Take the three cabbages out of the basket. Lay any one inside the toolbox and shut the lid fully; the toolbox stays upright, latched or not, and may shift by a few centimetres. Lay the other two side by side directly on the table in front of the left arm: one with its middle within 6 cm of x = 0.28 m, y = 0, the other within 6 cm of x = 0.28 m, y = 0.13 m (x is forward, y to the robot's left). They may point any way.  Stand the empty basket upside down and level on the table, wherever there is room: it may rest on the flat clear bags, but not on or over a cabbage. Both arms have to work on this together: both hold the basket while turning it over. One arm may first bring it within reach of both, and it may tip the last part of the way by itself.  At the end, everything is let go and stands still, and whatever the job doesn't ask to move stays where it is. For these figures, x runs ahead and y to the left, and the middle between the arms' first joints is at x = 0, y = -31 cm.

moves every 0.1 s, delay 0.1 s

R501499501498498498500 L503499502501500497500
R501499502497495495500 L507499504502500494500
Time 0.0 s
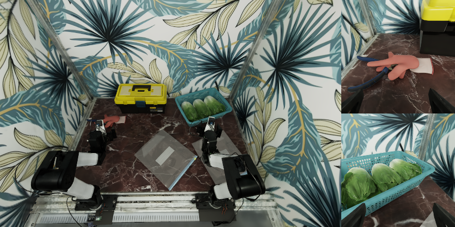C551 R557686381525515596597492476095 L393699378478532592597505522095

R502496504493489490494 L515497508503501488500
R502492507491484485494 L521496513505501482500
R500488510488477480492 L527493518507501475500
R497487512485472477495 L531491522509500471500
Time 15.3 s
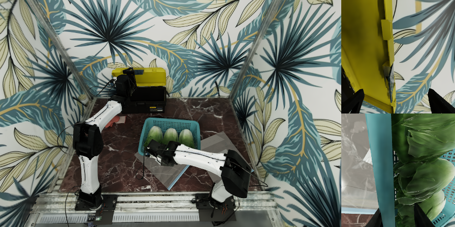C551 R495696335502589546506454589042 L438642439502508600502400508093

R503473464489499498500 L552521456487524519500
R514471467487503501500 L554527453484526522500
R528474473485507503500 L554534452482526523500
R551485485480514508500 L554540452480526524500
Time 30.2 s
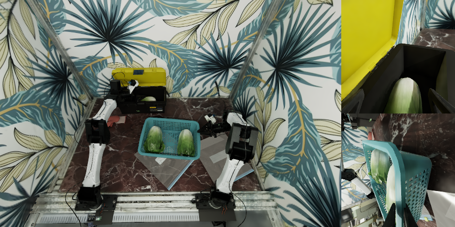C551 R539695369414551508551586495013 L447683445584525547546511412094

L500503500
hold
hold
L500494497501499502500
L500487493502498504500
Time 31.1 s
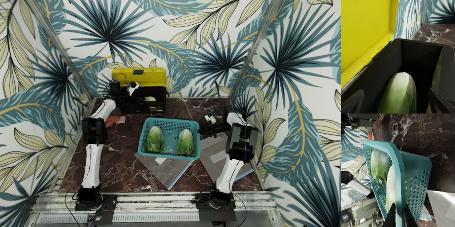C551 R539695369414551508551586495013 L446682439579533551549516414094

L494442478529488530500
L495448479531487532500
L494455485531487533500
L491461491530486534500
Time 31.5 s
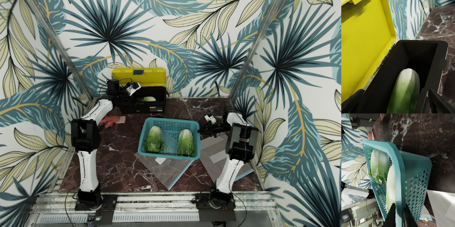C551 R539695369414551508551586495013 L446670430562540568545552428094

L489460501530485534500
L489458507530484534500
L489455511531484534500
L489452513530484534500
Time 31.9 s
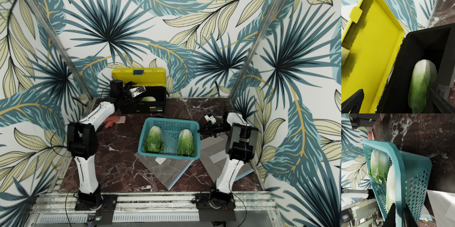C551 R539695369414551508551586495013 L445665432544539581533577445094

L488451513530484533500
L488448513530484532500
L489449516529485528500
L491452519527486524500
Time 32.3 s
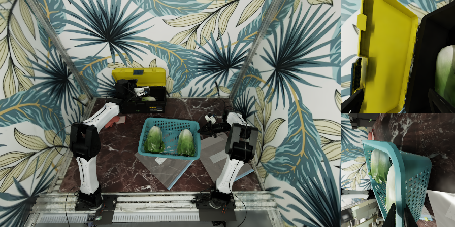C551 R539695369414551508551586495013 L444659436525529592511594467094

L493461524522489517500
L495471529518491511500
L498480528514494506500
L501484526511496503500
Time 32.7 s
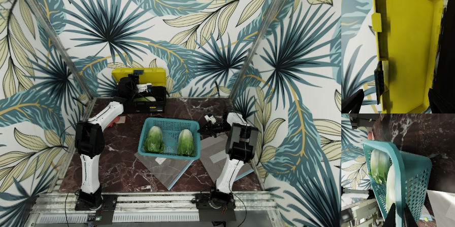C551 R539695369414551508551586495013 L445653445516516598499599484094

L501481521510497501493
L500477517509497501493
L498476512508497500489
L497478510507497500493
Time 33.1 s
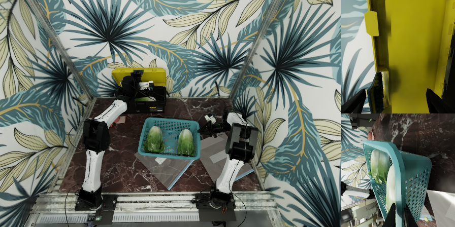C551 R539695369414551508551586495013 L446652450516511598499599489084

L496483507505497500500
L496487506504497501500
L495490503503497501500
L495491502502497501500
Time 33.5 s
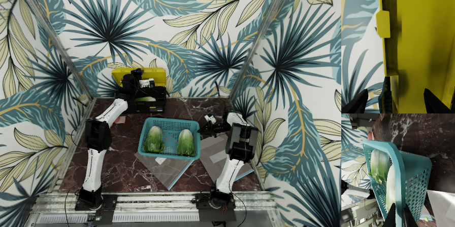C551 R539695369414551508551586495013 L446650452516508598499600492081

L495491501502497501500
L495490501502497501500
L495491501502497501500
L496492500502497500500
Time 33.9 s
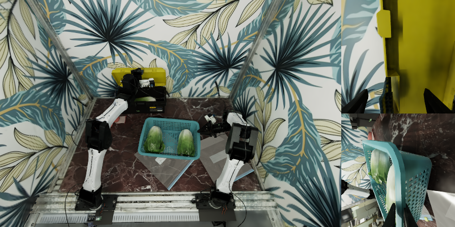C551 R539695369414551508551586495013 L446648452515507599499600494081

L496496500
L498498500
hold
hold
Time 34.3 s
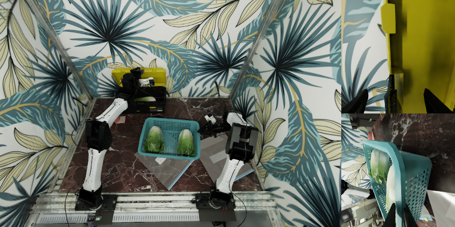C551 R539695369414551508551586495013 L445648453513506599498600494081

L501498500
L501498499
hold
L501498499
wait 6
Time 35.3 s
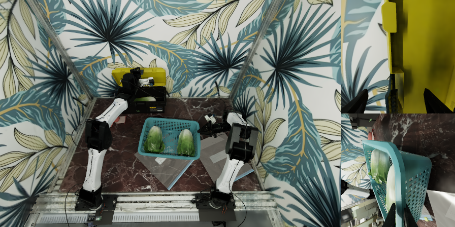C551 R539695369414551508551586495013 L445648453512505599499600495081

hold
hold
L501501500499500500460
L500502500499500500460
L500501500499500500460
